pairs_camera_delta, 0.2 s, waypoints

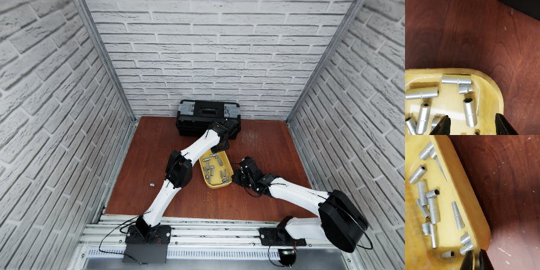R 170 227 874, -37 13 92, 85 45 28, 7. L 93 83 947, 4 38 92, 96 -28 7, 46. Camera 891, 1 -63 -78

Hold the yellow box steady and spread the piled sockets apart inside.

R: position x=+1 y=+3 z=+1 rotation rx=-1.0 ry=+0.8 rz=+0.3 grip=-5 | L: position x=-1 y=+32 z=+37 rotation rx=-0.4 ry=+0.2 rz=-0.3 grip=-7
